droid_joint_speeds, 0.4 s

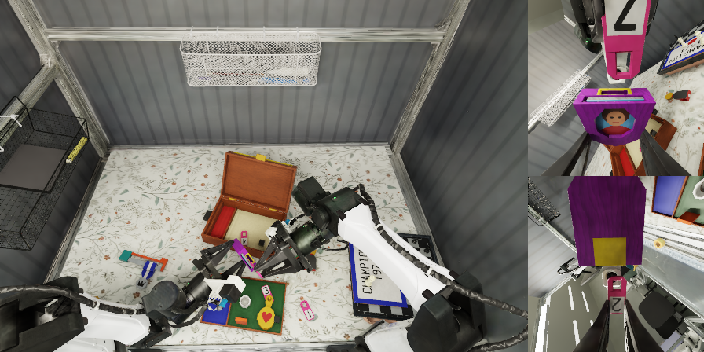R joints 29 80 69 -71 -68 43, 135 -48 260, -42 83 -37, -38 -53 -76, 21. L joints -63 81 10 78 -17 54, 201 15 195, 69 -72 10, -38 -48 -79, 61. Camera -122 -49 882, 63 -1 -77, -2 -100 0

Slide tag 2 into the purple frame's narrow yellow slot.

[-0.01, 0.08, 0.01, 0.06, 0.01, -0.02, 1.00, 0.00, 0.00, 0.00, 0.00, 0.00, 0.00, 0.79]
